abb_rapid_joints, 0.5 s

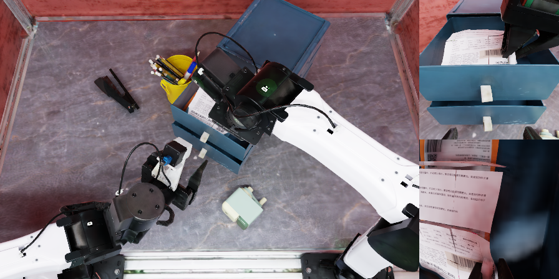R joints 48 99 100 -73 11 78, 281 -47 213, 34 7 -94, -48 -84 -24, 11. L joints -67 56 30 5 -31 -12, 206 42 200, 79 -52 -33, -56 -83 -2, 55. Camera -18 0 822, 39 1 -92, -1 -100 -1
T_ROB_R: MoveAbsJ [47.5,99.5,100.0,-73.1,11.3,77.6], vmax, fine, tool0;
T_ROB_R: g_MoveTo 10.7;
T_ROB_L: MoveAbsJ [-66.6,56.4,29.6,4.7,-31.1,-11.5], vmax, fine, tool0;
T_ROB_L: g_MoveTo 55.1;

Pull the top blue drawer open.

T_ROB_R: MoveAbsJ [49.3,102.7,101.4,-77.6,14.0,80.9], vmax, fine, tool0;
T_ROB_R: g_MoveTo 25.7;
T_ROB_L: g_MoveTo 56.1;
